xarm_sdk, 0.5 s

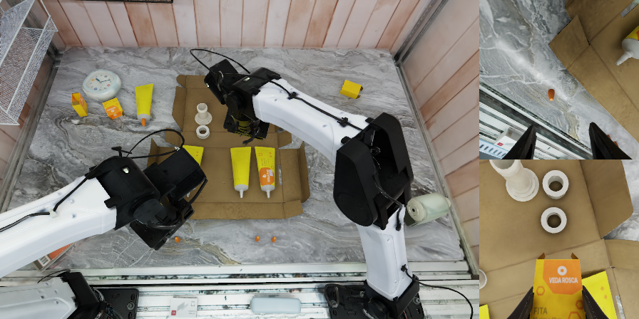R 406 -43 75, 35 -12 -93, -29 -96 1, 42. L 151 130 90, 4 -6 -100, 73 -67 7, 54. Camera -5 8 702, 45 -3 -89, -2 -100 3
right.set_servo_cartesian([406.0, -42.8, 74.9, 179.2, -21.8, -16.6])
right.set_gripper_position(384)
left.set_servo_cartesian([150.8, 129.7, 89.8, 176.0, 0.7, 47.4])
left.set_gripper_position(489)

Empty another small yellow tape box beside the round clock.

right.set_servo_cartesian([408.2, -28.5, 92.2, 180.1, -29.9, 7.1])
right.set_gripper_position(374)
left.set_servo_cartesian([212.6, 118.2, 100.3, 153.3, 0.0, 38.0])
left.set_gripper_position(498)
